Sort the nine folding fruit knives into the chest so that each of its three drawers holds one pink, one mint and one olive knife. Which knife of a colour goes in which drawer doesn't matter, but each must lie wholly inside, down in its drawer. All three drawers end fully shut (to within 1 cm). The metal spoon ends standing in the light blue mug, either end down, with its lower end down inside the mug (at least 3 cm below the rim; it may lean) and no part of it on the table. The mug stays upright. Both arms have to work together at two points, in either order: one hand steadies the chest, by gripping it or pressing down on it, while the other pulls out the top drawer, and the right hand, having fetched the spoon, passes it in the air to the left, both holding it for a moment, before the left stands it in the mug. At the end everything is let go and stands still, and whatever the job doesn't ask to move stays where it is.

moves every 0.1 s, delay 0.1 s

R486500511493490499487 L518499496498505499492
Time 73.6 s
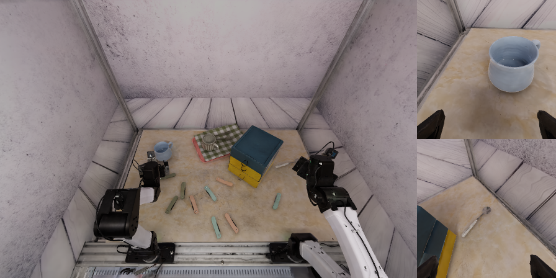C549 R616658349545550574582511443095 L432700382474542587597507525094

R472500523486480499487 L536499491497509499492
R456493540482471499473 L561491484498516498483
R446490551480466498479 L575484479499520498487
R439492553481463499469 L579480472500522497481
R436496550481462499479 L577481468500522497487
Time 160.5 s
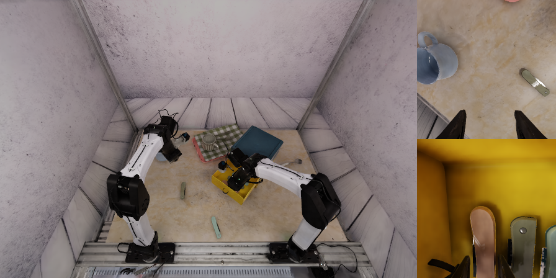C549 R535702347473596506563513577030 L461679378503597526569517429048

R508449492497501495500
R506437496502502496500
R504431490511502497489
R502429481518501497489
R503443471522502493486
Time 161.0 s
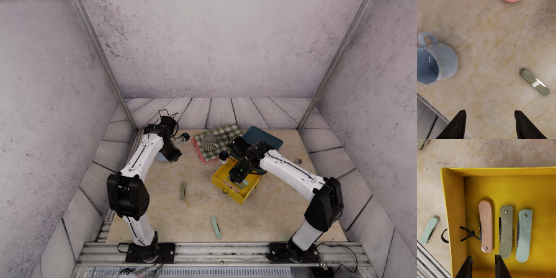C549 R534681347475596512563507577022 L461679378503597526569517429048

R506457472525505489491
R504489469530506481494
R501513467534505474500
R498541468536501467500
R495552477538499466500
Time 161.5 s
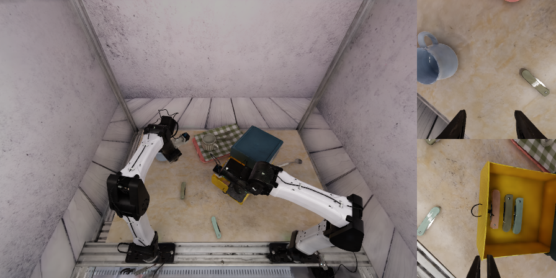C549 R531673326492589545552465578009 L461679378503597526569517429048

R495560497535499466500
R495565510532499466500
R501551522524499475500
R507536527517498482500
R514514534512497492500
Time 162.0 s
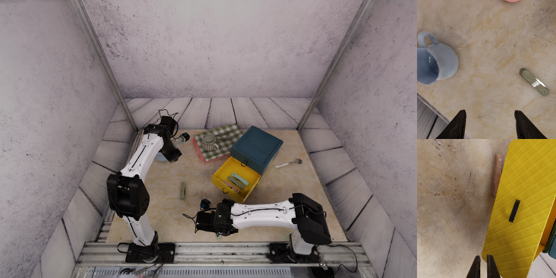C549 R530697324521570568524429566009 L461679378503597526569517429048

R516503542508496496500
R526499549506496498500
R529492551505496500500
R532491553506496500500
R532493554505496498500
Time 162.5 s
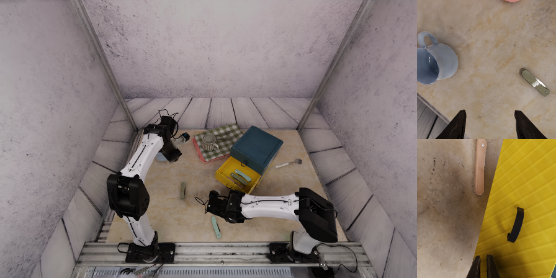C549 R541700339523566571521425563009 L461679378503597526569517429048

R535496551504497497500
R536497549503498498500
R532498538503499498500
R528499528502500498500
R514500516
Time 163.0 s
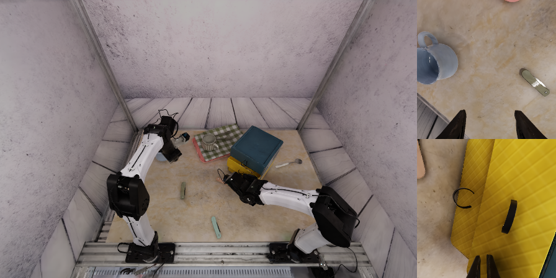C549 R558699357527564572521423560009 L461679378503597526569517429048

R506501508
R500501504
R500501502
R500501502
hold
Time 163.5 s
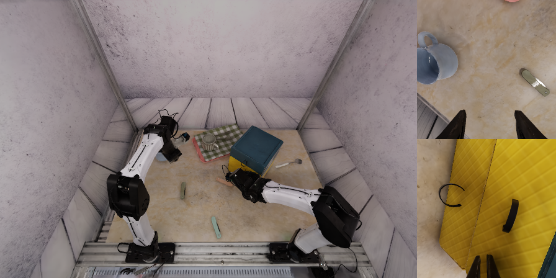C549 R560698360527563573519423560009 L461679378503597526569517429048

hold
hold
hold
hold
hold
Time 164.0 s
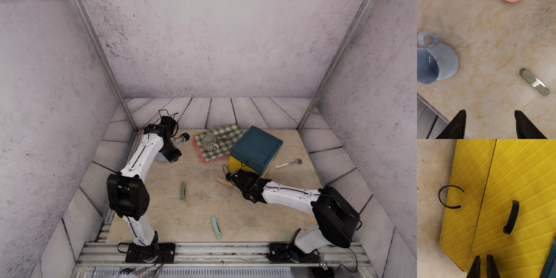C549 R560699360526563573519422560009 L461679378503597526569517429048

R487504483495500505500
R473509467489500509500
R451519454476496515525
R433525450466492519525
R436530464453495518526
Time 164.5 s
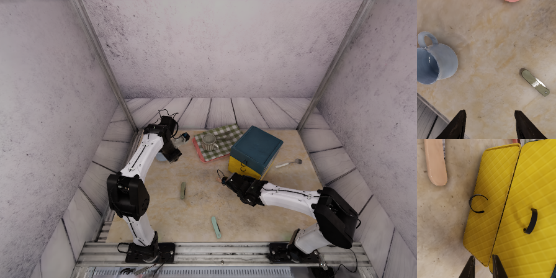C549 R551701353516573567524431569026 L461679378503597526569517429048

R444534474443498514513
R459528501445504513509
R473521522450509513500
R488516527463509511500
R495514525473507508500
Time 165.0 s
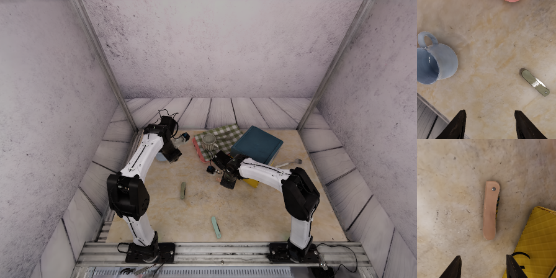C549 R531707361497597522539481590047 L461679378503597526569517429048

R499512502481502504500
R498509489486499501500
R497508482489497499500
R497508485491497499500
R496507488493497499500
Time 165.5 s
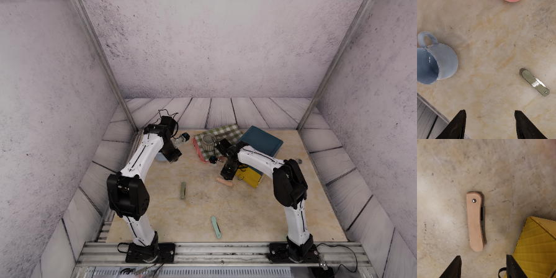C549 R532709367492599508546496589047 L461679378503597526569517429048

R496507490494498499500
R497507491495498499500
R497505493496499499500
R498502496
hold
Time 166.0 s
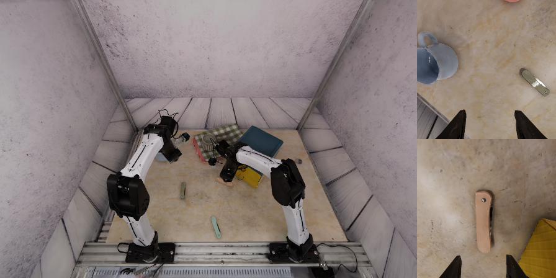C549 R530710365492600503545501590047 L461679378503597526569517429048

hold
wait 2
R495516506503500501500
R490532512505500503500
R493542506502500501500
R499547499499500498500
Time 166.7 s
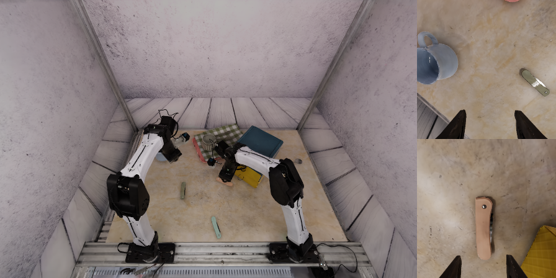C549 R529714366491600504544501590047 L461679378503597526569517429048

R501534498
R499520501502500500500
R499512503503500501500
R500511502
R502512499
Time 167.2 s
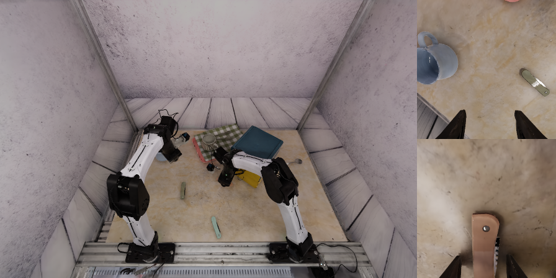C549 R529724365492600502544501590047 L461679378503597526569517429048

R503514498
R504516497
R505519495500500499500
R505519496499500499460
R505519496499500498460
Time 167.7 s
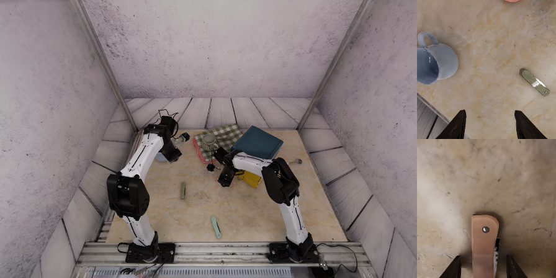C549 R529724365491599504544500590038 L461679378503597526569517429048

R506519494498500498472
R506519494498500498479
R506519494498500498479
R506519494498500498479
R507507491496501496490
R508495488495501495490
R506482485494501495490
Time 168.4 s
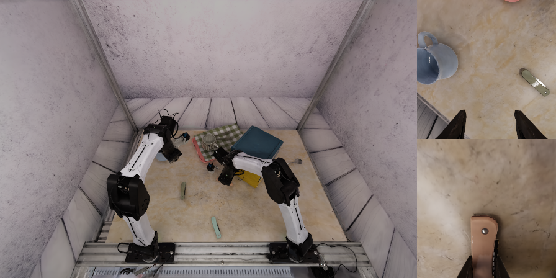C549 R528724365491599504544500590022 L461679378503597526569517429048

R502470485496501495490
R495458487499502498490
R492450487
R491448490503502501490
R491449495505501503490
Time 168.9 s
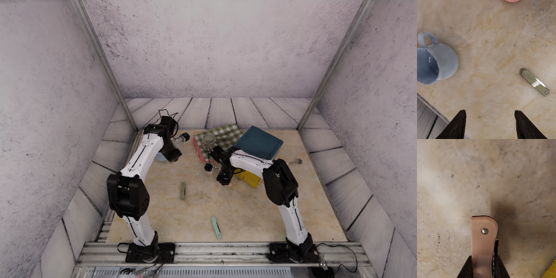C549 R525714360494600499543503590022 L461679378503597526569517429048

R497462498505501503490
R501475499503502501490
R504484500502502500490
R503486501503502501490
R502487502503502501490
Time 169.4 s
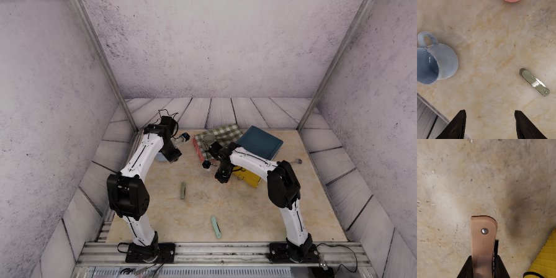C549 R524708359493600500542503591022 L461679378503597526569517429048

R501488502503502501490
R502488502503502501490
R501489502503501501490
R501493502
R501498501
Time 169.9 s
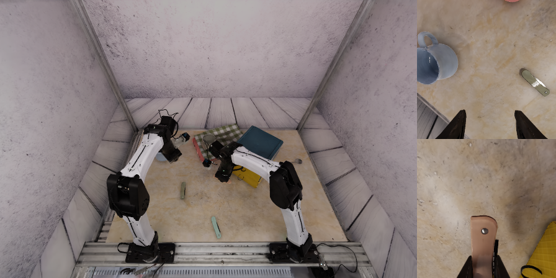C549 R524704360492600503544501590022 L461679378503597526569517429048

R501503501
R501503500
R500503500
R500503500
R500503500
R500503500
R500503500
R500503500
R500503500
R500503500
R500503500
R500503500
R500503500
R500503500
R500503500
R502494494508503496490 L516501519513498498500
R504485488516506493490 L531501538526496497500
R518469477520506498490 L555511533533496493500
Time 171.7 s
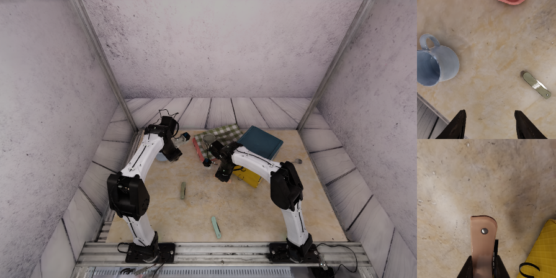C549 R525705359495600505544498590022 L463680380503596529569519430048

R528449473523506508490 L570511524537497489500
R546441479524507518490 L577506510538497482500
R555445487524508524490 L579500505539496476500
R560465487523509525490 L578494498537495468500
R561483483522508525490 L578489492534496463500
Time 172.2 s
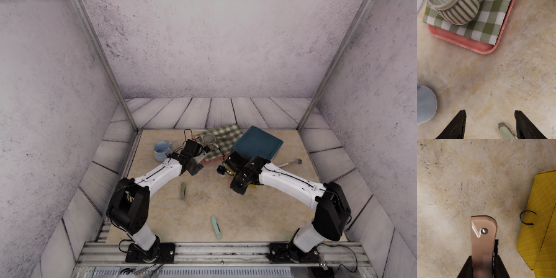C549 R542692344488596526551483584022 L491696376515582555568532434048

R551499479521505521490 L578484489530496458500
R541506480520504519490 L579478488527497454500
R525508488517502515490 L579481489522498454500
R516509493514502512490 L577491489517498455500
R504502501511500508490 L567505489511499462500
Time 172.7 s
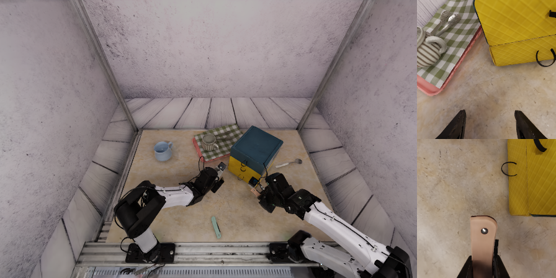C549 R566697332475585546564479574022 L521703365545554571576519437048

R497496505508499506490 L558512488508499467500
R493492508507498505490 L541511491505499475500
R494491508506498505490 L530509493503499482500
R495493507506499504490 L518493500504498486500
R495493506505499504490 L512483505504497488500
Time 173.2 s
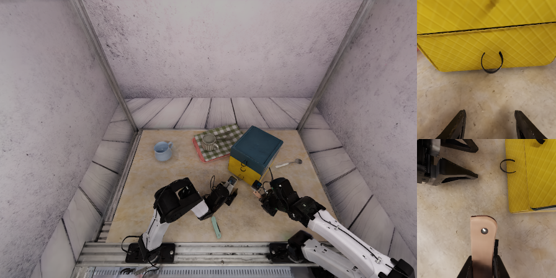C549 R567698331472582549565478573022 L540719357558542570576503435048

R496494505504499503490 L506481506504497490500
R497496503503499503490 L504485505503497492500
R499498502 L503489504503498494500
L502491503502498495500
L502493502502499496500
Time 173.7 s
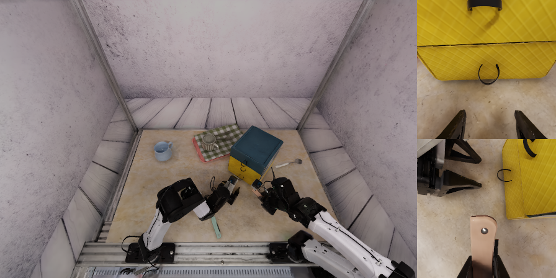C549 R566696333469579552565478573022 L541715358560536572577500436048

L501496501
hold
hold
L500502500
L500502500
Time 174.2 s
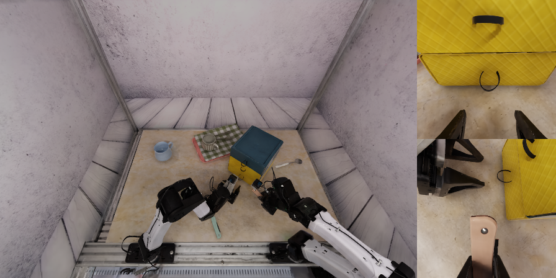C549 R566696333468579552565478573022 L542713359560533573578498437048

hold
hold
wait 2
L509505509499501502500
L518510519498501503500
L522509527499500502500
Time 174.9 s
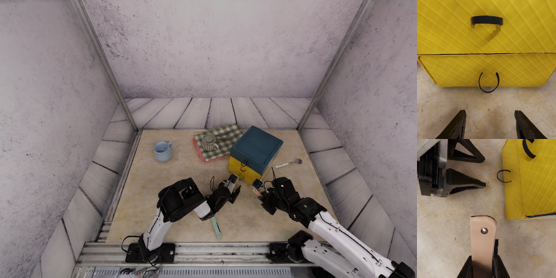C549 R566696333468579553565478573022 L544713360560532573578498437048

L519510528499500502500
L507510520
L501509512498500503500
L497508504498501503500
L497507501499501503500
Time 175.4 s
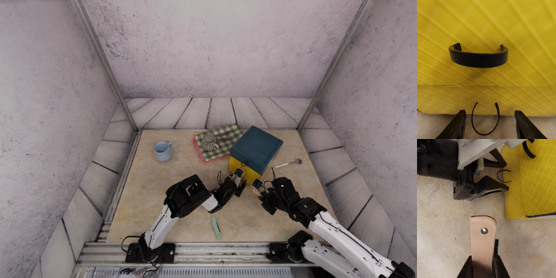C549 R566696333468579553565478573022 L551714368560531574578497438048

L497506502
L497506502
L497506502499500503465
L497505502499500502465
L499504500499501502480
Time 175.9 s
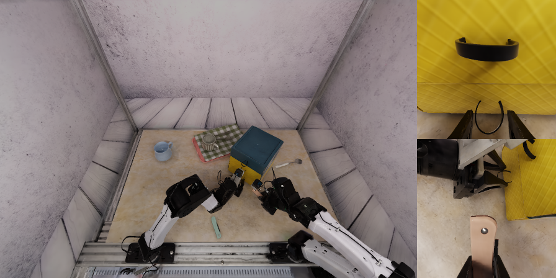C549 R566696333468579552565478573022 L550715368559532574578498438032

L500503499499501502484
L500503499499501502484
L500503499499501501484
L490499488501500500490
L481494478502499498490
L469495464
L461495457
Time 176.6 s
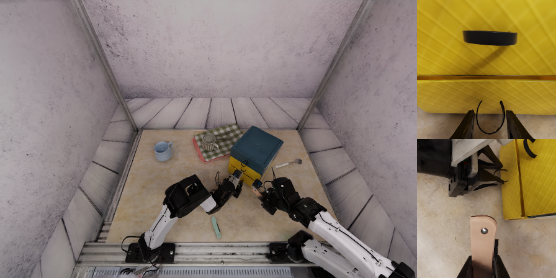C549 R566696333468579552565478573022 L547715365560532573578498437030

L459495454501498498490
L459495454500497498490
L460496454500498498490
L460498454
L466500460499499500490
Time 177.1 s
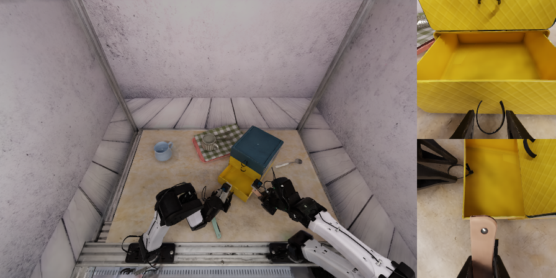C549 R566696333468579552565478573022 L532715347560532573578498437030

L471503466499500502490
L482502479
L488502487
L493502493499499502518
L494502493499499502518
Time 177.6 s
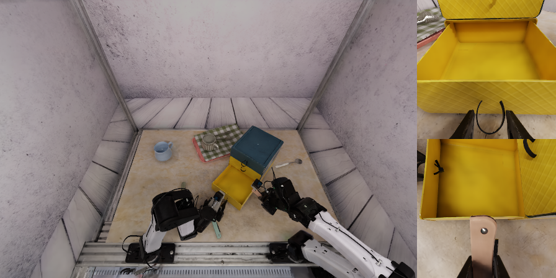C549 R566696333468579552565478573022 L525715339560532573578498437031

L494501493499500501514
L496496496
L498492499501499497500
L501490500501499496500
L501491501501499497500
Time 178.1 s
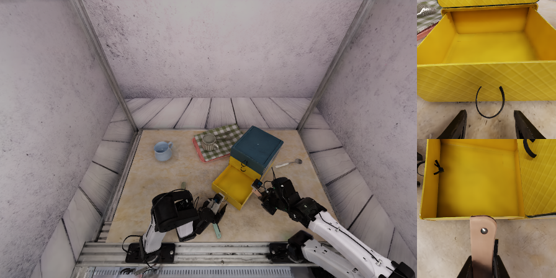C549 R566696333468579552565478573022 L523718337560536572577500436047

L500494501501498497500
L499498501
hold
hold
L499502501
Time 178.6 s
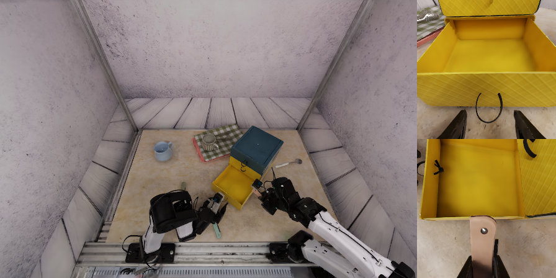C549 R566696333468579552565478573022 L524715337560533573578499437047

L500503500
L499504500
L499504500
L499504500
L500502500
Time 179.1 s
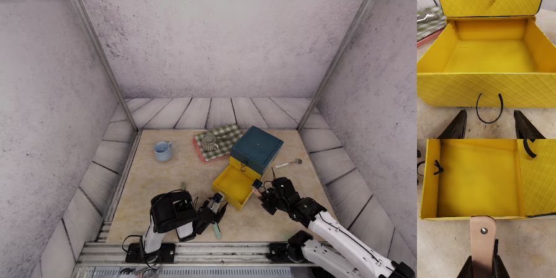C549 R566696333468579552565478573022 L524715337560533573578498437047

hold
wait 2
R501498507496502490490 L490500493496499503500
R502497514492503480490 L479499486492498506500
R489492531490501471490 L463485492486492499485
R477491542489499466490 L454472502482485490485
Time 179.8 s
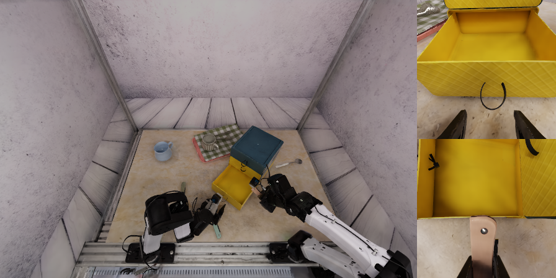C549 R565696337480587545561475575022 L519713334558537572579496438041

R460500548494496470490 L441477513478478487474
R451509549498494475490 L430491519474475489481
R462522537501495483490 L430507528469474498483
R474531529502497489490 L436515534465474505493
R492538518502499493490 L444516541461476510500
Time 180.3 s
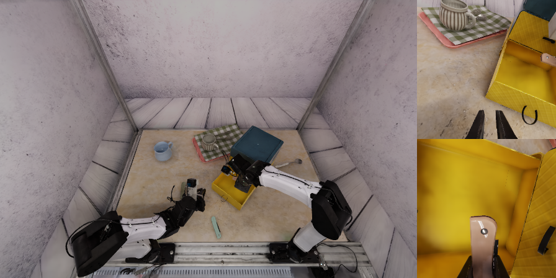C549 R547702354503593537546466582022 L497699345542541581590469469008

R498540515502500496490 L449511543459477511500
R505539508501500497490 L444513537456478510500
R511539500499500495490 L440515529454479508500
R510528500499500496490 L433513517453478503500
R506518502 L430509509454477499500
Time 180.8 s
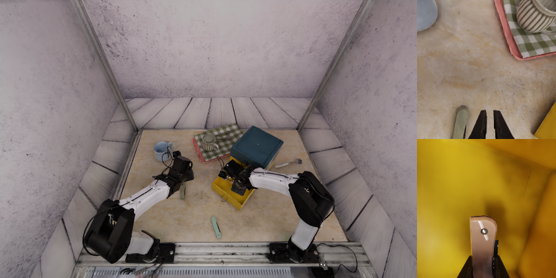C549 R547716356508593535544465583022 L474698371509576564595474518006

R503509503 L433503503460478495500
R503506501 L438499500466479493500
R504506499 L452497495475484493500
R505507498499500497490 L464496495481488493500
R505507497499500497490 L482498489487494495500
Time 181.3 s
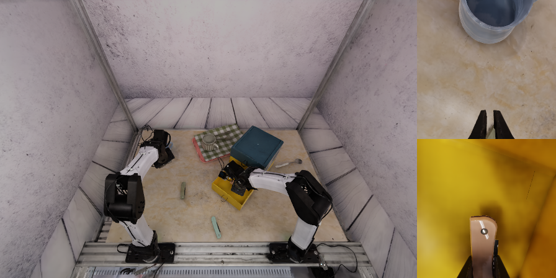C549 R547718357507593537545464582022 L447697382497594534582483554006

R505507497499500497490 L495499488491497496500
R505506497499500497490 L501500487493499497500
R504503498 L502498490495500498500
R502501500 L502497492496500498500
L501497494497500499500
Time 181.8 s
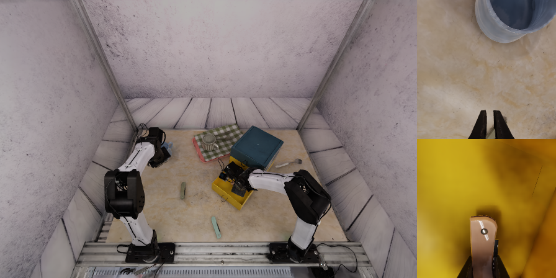C549 R548720357509593536544464582022 L444697380499596527580485559006

L501497496
L500498497
hold
hold
hold
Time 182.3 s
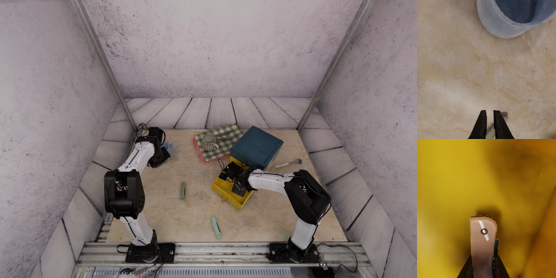C549 R548720357509593536543464582022 L444697379499597524579486559006

hold
hold
R500500499500500500514
R500500499500500500508
R500500500500500500506
hold
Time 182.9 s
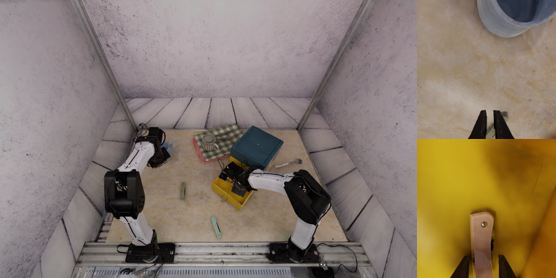C549 R548720357509593536543464582031 L444697379499597524579486559006

hold
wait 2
R503485492497500498500
R507470484495501495500
R504454483496502497500
R498439487500504501500
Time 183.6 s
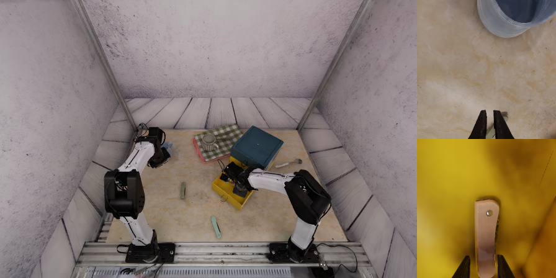C549 R551718354514594531542466584030 L444697379499597524579486559006

R482439487503509506505
R471445485504515509505
R450461484504521512513
R436473483504525514510
R423487490503531517509
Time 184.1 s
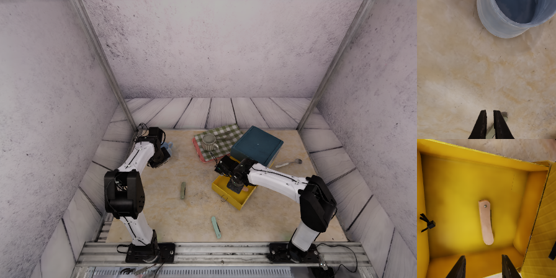C549 R538698351508593535554466577041 L444696379499597524579486559006

R420497496503536518500
R420503502503541521500
R420506504504543523500
R422512500504544524500
R422518497503545525500
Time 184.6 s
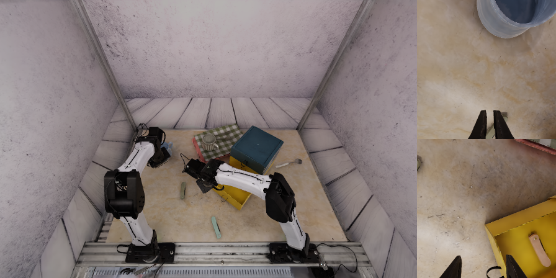C549 R503700351501593537586480548047 L444696379499597524579486559006

R430523492502540523500
R437525489501535522500
R455520488501526516500
R466514489501519513500
R481504494501512508500
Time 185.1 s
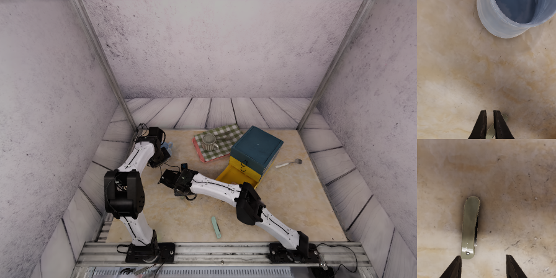C549 R476711348493591540599504510047 L444696379499597524579486559006

R491498497502508505500
R496495500502505503500
R498496500502503501500
R498496499
R498496499
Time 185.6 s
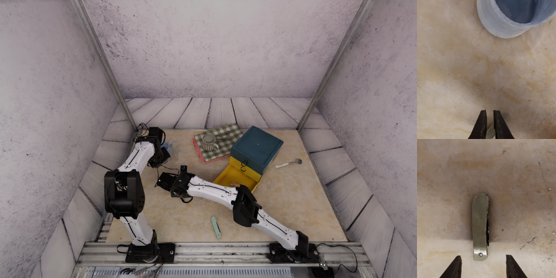C549 R473712348491591540600508502047 L444696379499597524579486559006

R498497499
R498500498
hold
hold
hold
